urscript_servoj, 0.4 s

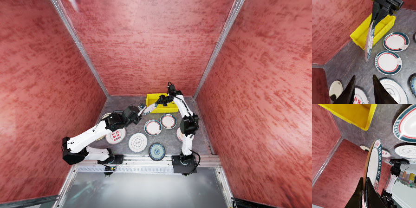R joints 13 115 114 -63 -52 90, 413 -69 266, 8 82 -56, -87 -22 -44, 5. L joints -56 76 84 -53 -29 3, 262 65 326, 74 -24 -63, -55 -75 -37, 35. Camera -129 -65 924, 63 0 -78, 1 -100 1
servoj([0.2241, 2.0125, 1.9951, -1.0910, -0.9143, 1.5660]) # right
rq_move(240) # right
servoj([-0.9753, 1.3224, 1.4676, -0.9283, -0.4993, 0.0440]) # left
rq_move(157) # left

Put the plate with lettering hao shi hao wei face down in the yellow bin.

servoj([0.1346, 2.1187, 2.0782, -0.8456, -1.0314, 1.2939]) # right
rq_move(255) # right
servoj([-0.9709, 1.3390, 1.4555, -0.9558, -0.4895, 0.0243]) # left
rq_move(156) # left
